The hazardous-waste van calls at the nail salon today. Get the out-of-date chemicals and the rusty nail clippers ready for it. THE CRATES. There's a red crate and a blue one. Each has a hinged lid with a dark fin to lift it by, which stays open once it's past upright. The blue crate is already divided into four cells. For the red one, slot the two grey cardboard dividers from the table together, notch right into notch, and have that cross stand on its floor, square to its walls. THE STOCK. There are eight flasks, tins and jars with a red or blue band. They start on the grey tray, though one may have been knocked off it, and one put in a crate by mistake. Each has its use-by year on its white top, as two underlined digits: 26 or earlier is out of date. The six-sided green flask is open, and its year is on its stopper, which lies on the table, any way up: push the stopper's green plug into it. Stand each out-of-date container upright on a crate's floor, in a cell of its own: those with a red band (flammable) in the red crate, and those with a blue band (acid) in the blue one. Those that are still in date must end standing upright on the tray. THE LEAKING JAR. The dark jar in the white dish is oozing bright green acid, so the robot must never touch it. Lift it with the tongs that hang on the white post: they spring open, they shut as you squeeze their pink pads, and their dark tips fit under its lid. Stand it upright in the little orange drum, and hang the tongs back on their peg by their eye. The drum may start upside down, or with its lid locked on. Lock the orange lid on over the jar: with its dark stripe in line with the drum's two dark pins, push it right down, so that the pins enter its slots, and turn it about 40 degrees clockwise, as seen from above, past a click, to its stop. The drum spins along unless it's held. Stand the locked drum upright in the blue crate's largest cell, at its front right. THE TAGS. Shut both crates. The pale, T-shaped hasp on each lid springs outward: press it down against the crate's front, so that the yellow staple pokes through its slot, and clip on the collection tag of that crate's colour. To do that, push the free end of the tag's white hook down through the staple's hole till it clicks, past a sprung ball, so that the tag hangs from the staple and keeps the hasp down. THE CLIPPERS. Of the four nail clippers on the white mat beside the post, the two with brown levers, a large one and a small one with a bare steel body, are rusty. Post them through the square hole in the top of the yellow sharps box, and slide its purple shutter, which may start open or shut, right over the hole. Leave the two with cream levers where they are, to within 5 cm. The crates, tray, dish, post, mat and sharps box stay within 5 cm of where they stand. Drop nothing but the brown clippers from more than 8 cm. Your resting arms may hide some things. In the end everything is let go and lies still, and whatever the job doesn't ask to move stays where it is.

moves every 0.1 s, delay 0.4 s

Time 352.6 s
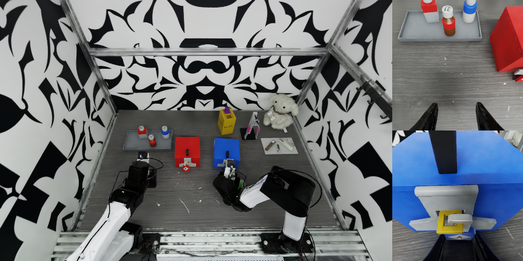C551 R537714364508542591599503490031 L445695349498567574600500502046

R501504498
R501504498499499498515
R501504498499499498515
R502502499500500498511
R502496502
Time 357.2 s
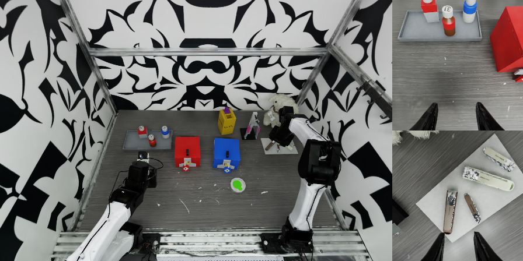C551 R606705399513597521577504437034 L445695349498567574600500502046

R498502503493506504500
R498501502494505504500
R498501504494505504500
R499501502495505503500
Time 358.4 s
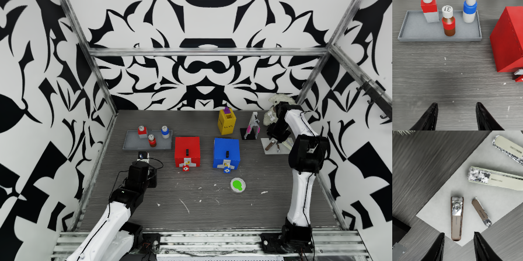C551 R605708403507600505571498429034 L445695349498567574600500502046

hold
R502500501
hold
hold
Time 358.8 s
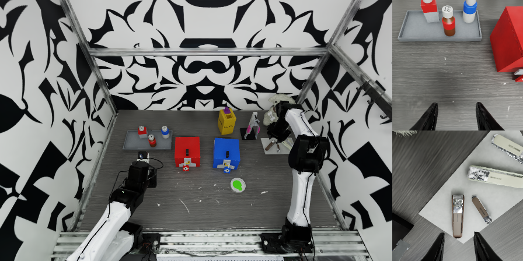C551 R605707403506600504569499428034 L445695349498567574600500502046

hold
hold
R501509503
R501516504
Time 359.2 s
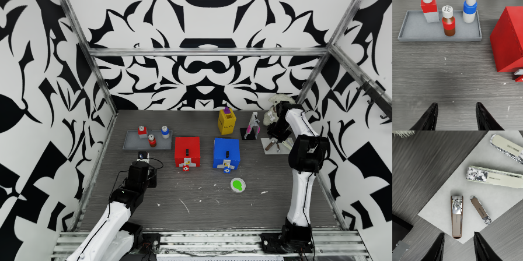C551 R605707403506600504569499428034 L445695349498567574600500502046

R502521506
R502522505
R502520504
R502518503
R502513502
R501513501
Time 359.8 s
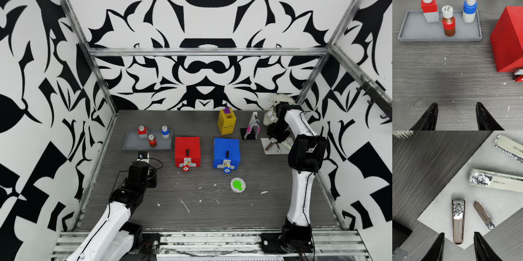C551 R606710404506600504569499428034 L445695349498567574600500502046

R501513500
R501515500
R501516499
R501513499
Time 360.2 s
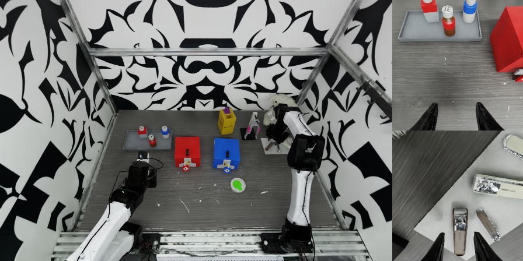C551 R606714405506600505569499427034 L445695349498567574600500502046

R501510499
R500507500
R500507499
R500507499
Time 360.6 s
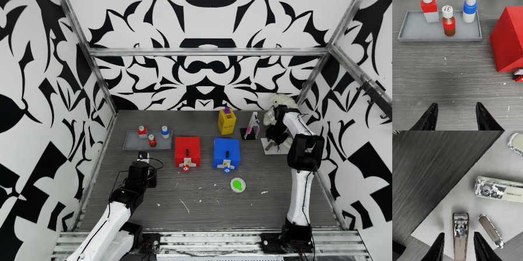C551 R606716405506600505569499427034 L445695349498567574600500502046

R500506499
R500505498
R500504498
R500502499
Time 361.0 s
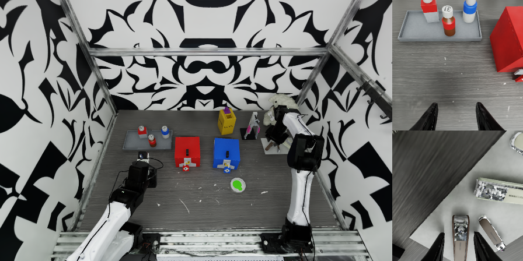C551 R606717406506600505569499427034 L445695349498567574600500502046

hold
hold
R500501500500500500495
R500501500500500500495
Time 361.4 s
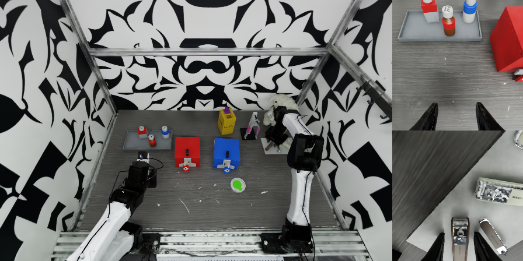C551 R606718405506600504569499427034 L445695349498567574600500502046

R500501499500500499491
R501501499500500499491
R500501498500500499491
R500501499499500500491
R500501499499500500491
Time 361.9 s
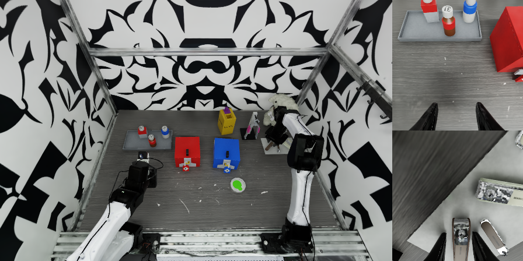C551 R606718406506600505569500427029 L445695349498567574600500502046

R500501499499500500492
R500501499499500500495
R500501499499500500495
R500501499499501500506
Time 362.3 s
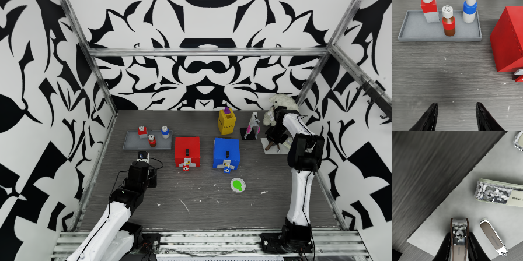C551 R607718406506600505569500428017 L445695349498567574600500502046

hold
hold
hold
R499486496502499499500 L509494510501505499500
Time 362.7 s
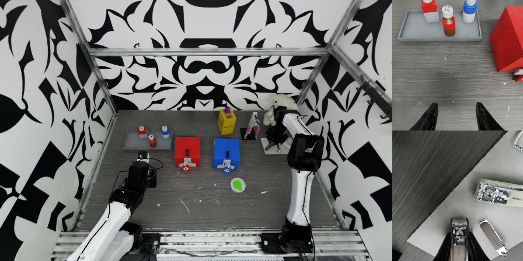C551 R607718406506600505569500428017 L445695349498567574600500502046

R499471493504498498500 L518488519502510499500
R499460490506497498500 L524481528504514498500
R499451487511495496500 L529475534506516498500
R499443487518493495500 L531473535508518498500
R500440492522492494500 L530472533508518498500
R501437499526491493500 L531472533508518498500
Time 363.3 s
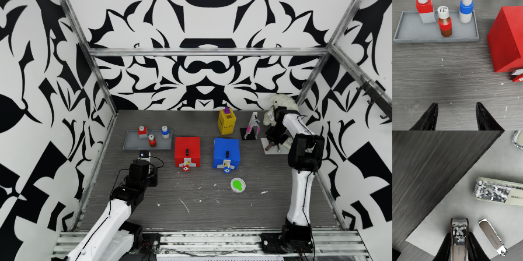C551 R606718404506600505569499428017 L447695352502568573600500498046

R502440504528490492500 L532473534508519498500
R502447502526491492500 L531475532507518498500
R500447501527491492500 L531475532507519498500
R499444503528490492500 L532474531507519498500
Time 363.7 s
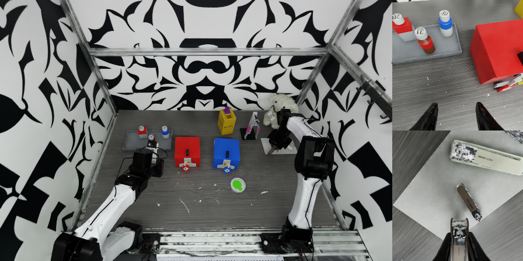C551 R605710394507599509573501431017 L455690361514567573598498483046

R499445503527491493500 L530475530507518498500
R494441508528490493500 L531475530507519498500
R488440511529490493500 L532475530507520498500
R485443512527490493500 L531477528506519498500
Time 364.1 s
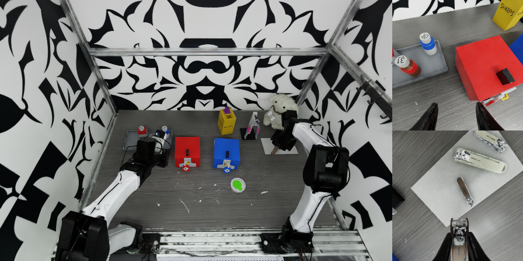C551 R605701389510596525578508438017 L463684371527564572594497467046

R479440516527491493500 L530478527506519498500
R474438520527491493500 L530479526506519499500
R471437521527491493500 L530480525505519499500
R471437520527492494500 L530482524504519499500
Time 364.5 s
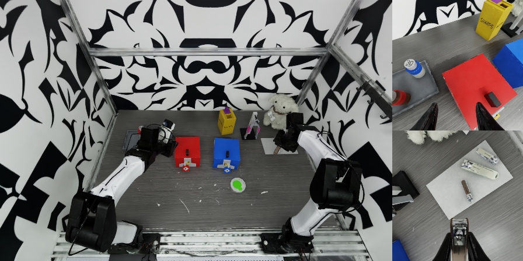C551 R604692387512590542583514446017 L472678381540560569587497451046

R471436519527492494500 L529484522503519499500
R471434519528493494500 L529486521502519499500
R480444515524495496500 L521493512501514499500
R480442514524495496500 L513499502499510500500
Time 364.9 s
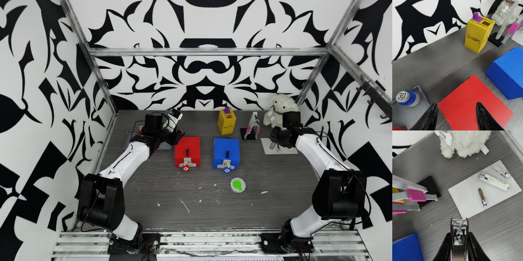C551 R596682390511582556589518458017 L480671392552555565578499438046

R479438514525495496500 L506504495498506500500
R473432515527494495500 L504503496498504500500
R478437513525495497500 L503502498499503500500
R478432514526495498500 L503502499
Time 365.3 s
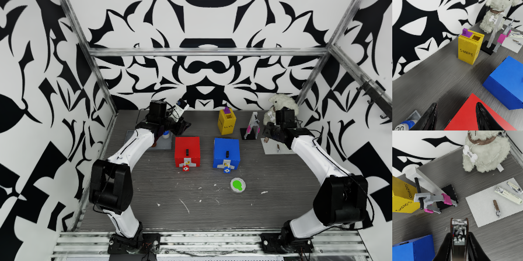C551 R587674394509573568593519468017 L487666400562551560569501428046

R478427514528495498500 L502502499
R482431512526496498500 L502501500
R477425513528494499500 L501501500
R486430510525497500500
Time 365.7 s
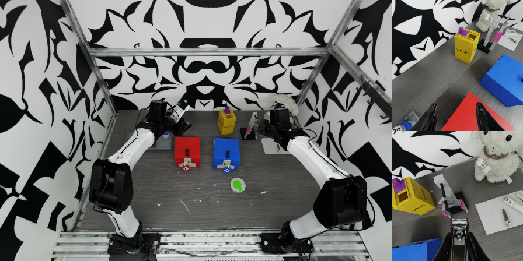C551 R579668397507566575595517476017 L488666399563552557567501426046

R480427515529495500500
R472426520532493499500
R476432517529494499500
R484441512524496501500
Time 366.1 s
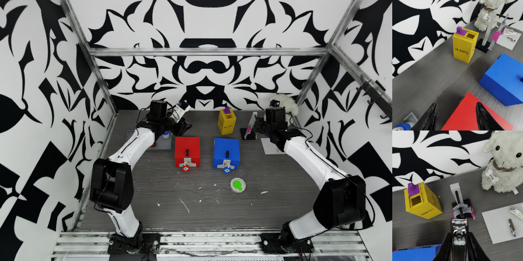C551 R574664400505559580597516482017 L489667398564553556566500425046

R488450513522497501500
R485454517523497500500
R480458521524495500500
R477461522525494499500
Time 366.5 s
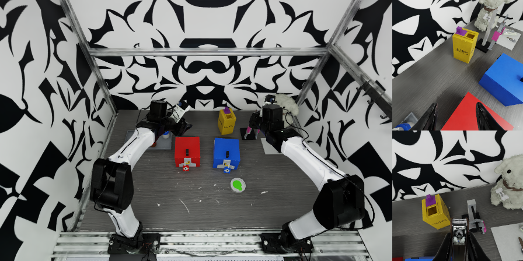C551 R568656404501547588598515491017 L489667398564553556566500425046

R477462522526493499500
R477463522526493500500
R476463521526493500500
R474463520527492500500
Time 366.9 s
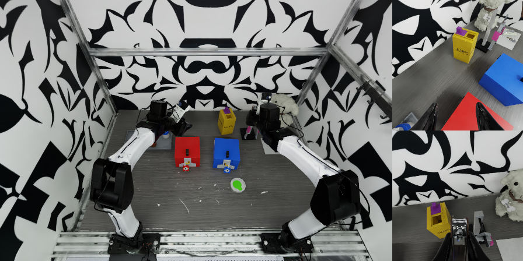C551 R564654409499539592599514496017 L489667398564553556566500425046

R473461519527491500500
R474460518527491501500
R474459517527491501500
R473456517528491501500
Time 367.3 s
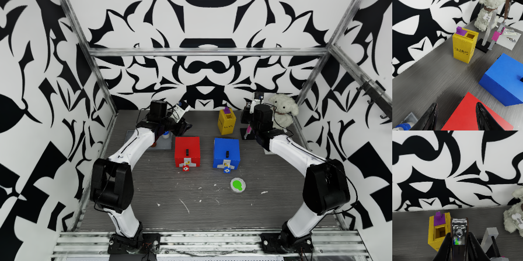C551 R559656417496529596600509502017 L489667398564553556566500425046

R472454517529491501500
R472452517529490501500
R477454511527492502500
R482457505525493503500
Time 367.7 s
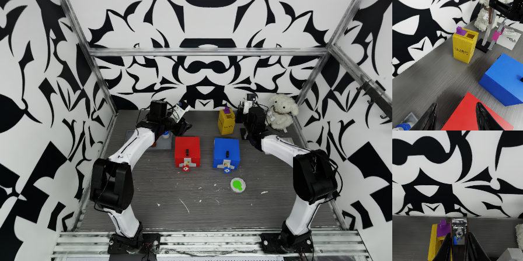C551 R554661424490520598599505509017 L489667398564553556566500425046

R487459499522495504500
R489460497520496505500
R491463495518496505500
R492463493516497504500
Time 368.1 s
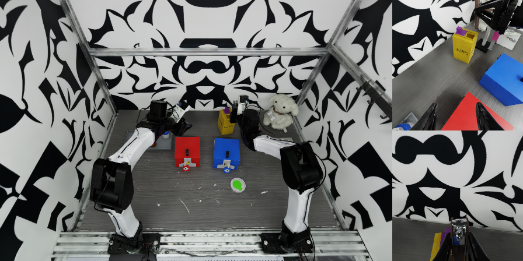C551 R548666431484511598599501516017 L489667398564553556566500425046

R492467493514497504500
R493470492513497503500
R493474492512497503500
R493477492511497503500
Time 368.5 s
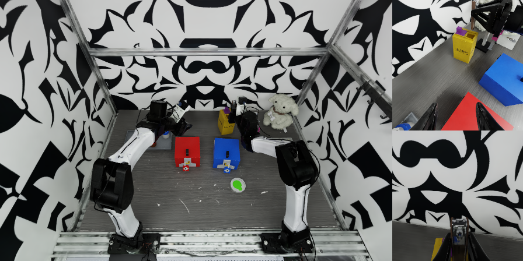C551 R547667433483504598598500517017 L489667398564553556566500425046

R493478492511497503500
R493474492511497503500
R493471492511497503500
R493468493511497503500
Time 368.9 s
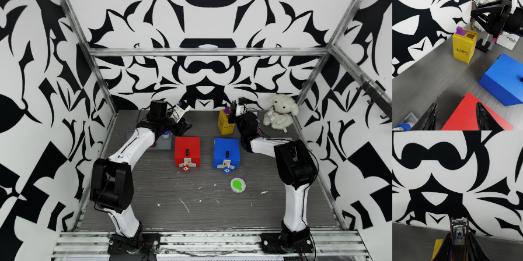C551 R547667433482502598598500518017 L489667398564553556566500425046

R493467493512498503500
R493467493511498503500
R493467493511498503500
R494470493510498503500
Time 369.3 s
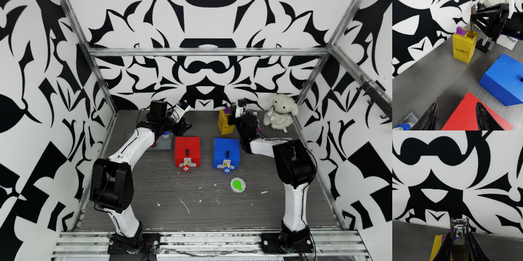C551 R547670433482502598598500518017 L489667398564553556566500425046

R497473494509498503500
R500477495507499503500
R501480497506500502500
R502484498504500501500
R501487498
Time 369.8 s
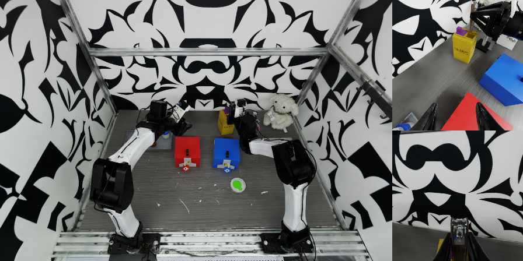C551 R545667432481498598598500519017 L489667398564553556566500425046

R501492499
R501497500
R501502501
R500504501
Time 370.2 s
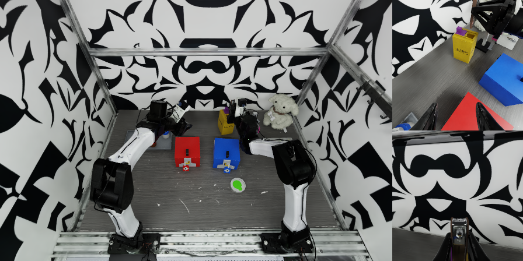C551 R544663431480493598598501520017 L489667398564553556566500425046

R500504501
R500504501
R500504501
R500504501
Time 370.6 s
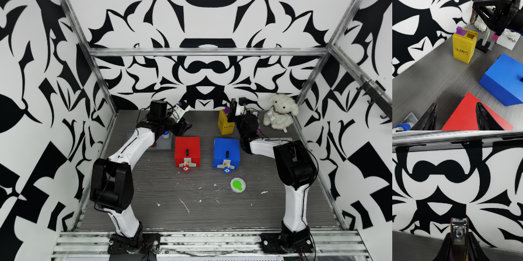C551 R544661431480491598598501520017 L489667398564552556566500425046

R500504501
R500504501
R500503501
R500509502
R500514502
R500517503
R500517503498500500500
R500520503
R499522503
R499525503
R499526503
R499525503498499499500
R499520502
R499515502
R500513501
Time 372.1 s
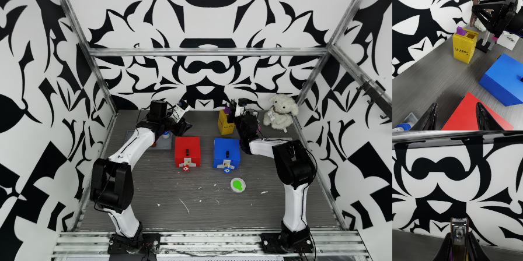C551 R544663431480492598598501520017 L489667398564552556566500425046

R500513501
R500514502
R500514502
R501513501
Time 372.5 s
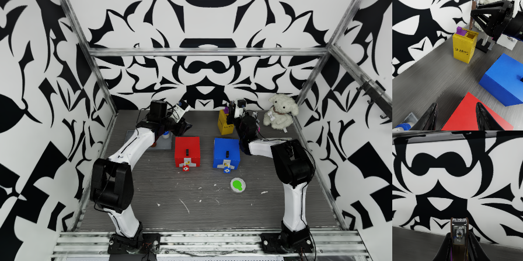C551 R544666432479493597598500521017 L489667398564552556566500425046

R501509501
R501502500
R501497500
R501497500
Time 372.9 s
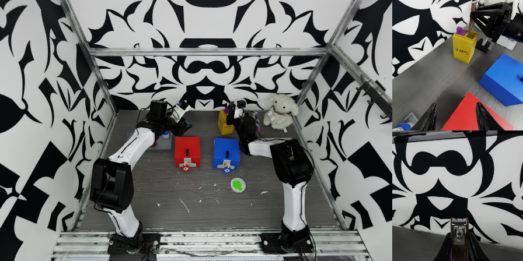C551 R544668432479493597598500521017 L489667398564552556566500425046

R501498501
hold
hold
R501498500501500501500
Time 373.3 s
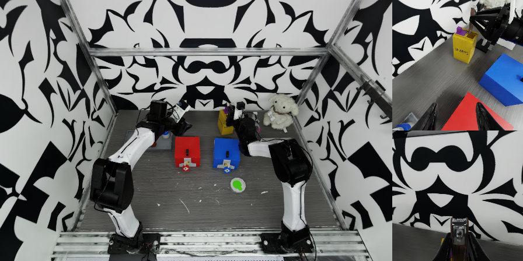C551 R544669432478494597598500522017 L489667398564552556566500425046

R502498500502500501500
R502503500
R501510500
R500516500
R499518499
R500516499
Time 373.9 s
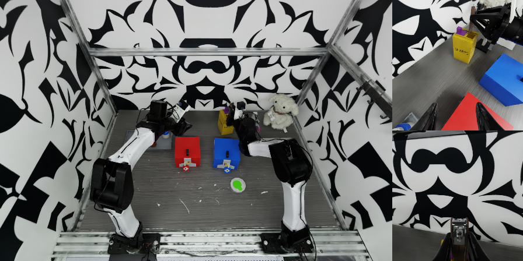C551 R544668432479492597598500522017 L489667398564552556566500425046

R500512499
R499511499
R500511499
R500511499
